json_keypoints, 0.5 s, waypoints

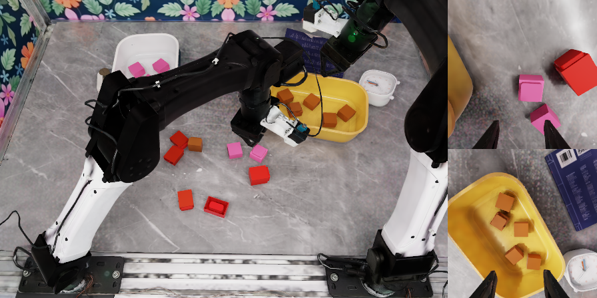R 421 -236 160, 15 17 -97, 72 -69 -1, 49. L 296 -69 69, -2 -9 -100, -86 50 -3, 49. Camera -90 -6 701, 48 1 -88, 1 -100 -1
{"right": {"points": [403.5, -256.0, 277.2, 395.9, -211.7, 160.7, 446.0, -259.4, 159.8]}, "left": {"points": [298.8, -58.6, 188.6, 266.7, -51.7, 68.2, 326.1, -86.2, 70.0]}}

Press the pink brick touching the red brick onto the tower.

{"right": {"points": [403.6, -256.0, 276.9, 395.4, -211.3, 160.4, 446.3, -259.7, 159.5]}, "left": {"points": [296.6, -60.6, 186.1, 258.5, -53.6, 67.3, 317.7, -90.5, 66.6]}}
